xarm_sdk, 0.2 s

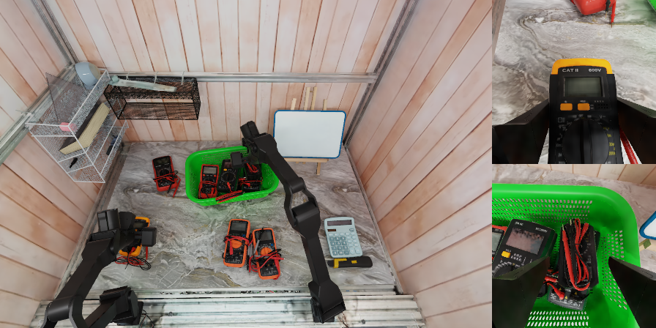R 523 -98 129, 46 7 -89, 16 -99 1, 73. L 254 339 58, 59 3 -81, -4 -100 -6, 64. Camera -116 -59 907, 63 -1 -78, -1 -100 0
right.set_servo_cartesian([523.1, -97.6, 128.7, 179.6, -27.6, 9.5])
right.set_gripper_position(719)
left.set_servo_cartesian([254.2, 339.1, 58.3, -176.0, -35.7, -4.5])
left.set_gripper_position(632)

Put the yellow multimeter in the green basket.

right.set_servo_cartesian([521.3, -97.1, 138.5, 179.8, -28.7, 9.5])
right.set_gripper_position(723)
left.set_servo_cartesian([255.2, 339.2, 70.5, -175.7, -36.1, -4.5])
left.set_gripper_position(232)
